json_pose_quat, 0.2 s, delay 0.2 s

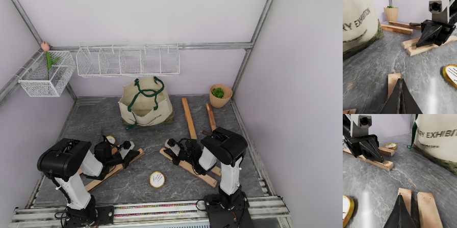R 265 -48 44, 46 81 -37, 87 -50 -2, 0. L 269 109 42, 38 -85 -36, -91 -42 4, 0. Camera -135 -24 855, 63 -7 -77, -10 -99 2
{"right": {"position": [0.265, -0.048, 0.044], "rotation": [0.288, -0.718, -0.411, -0.482], "gripper": 0.000}, "left": {"position": [0.269, 0.109, 0.042], "rotation": [0.319, 0.701, -0.434, 0.468], "gripper": 0.000}}

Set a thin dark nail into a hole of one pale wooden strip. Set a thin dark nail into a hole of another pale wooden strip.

{"right": {"position": [0.274, -0.039, 0.048], "rotation": [0.288, -0.711, -0.409, -0.495]}, "left": {"position": [0.279, 0.102, 0.046], "rotation": [0.312, 0.694, -0.435, 0.481]}}
